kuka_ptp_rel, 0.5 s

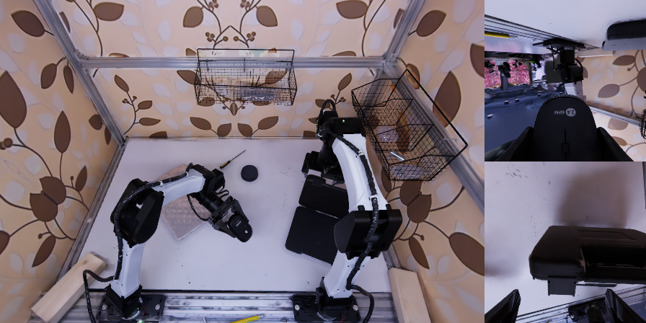R joints 2 103 114 -94 3 23, 336 -299 239, 10 -4 -99, -35 -94 0, 81. L joints -35 122 88 -72 74 -73, 209 -33 145, -60 -75 -26, 78 -63 2, 58. Camera -127 -54 893, 63 1 -77, 0 -100 -1

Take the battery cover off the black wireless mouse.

R: PTP_REL {A1 5.51, A2 -11.66, A3 -13.00, A4 1.57, A5 1.13, A6 4.75}
R: GRIP(81.6)
L: PTP_REL {A1 2.85, A2 0.29, A3 -0.29, A4 -8.32, A5 -1.09, A6 9.29}
L: GRIP(16.4)
